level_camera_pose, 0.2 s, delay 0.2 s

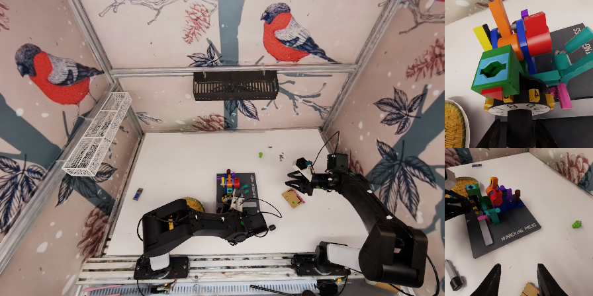R 268 702 407, -77 52 37, 44 1 90, 35. L 20 801 341, -15 57 81, 95 31 -4, 35. Camera 883, -1 77 64, 100 1 0
R567675352423552537544501590035 L505700335485557581595531496035

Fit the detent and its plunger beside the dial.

L506694329488560579594532491029
